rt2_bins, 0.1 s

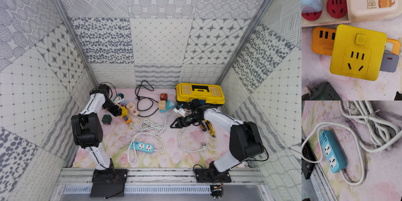R 267 -95 135, -7 78 -62, 45 -53 -72, 88. L 391 314 128, 21 -19 -96, -65 -76 1, 83. Camera -114 71 868, 63 -1 -78, 0 -100 1

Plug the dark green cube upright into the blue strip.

0 128 128 128 128 128 128 0 116 141 128 115 108 144 14
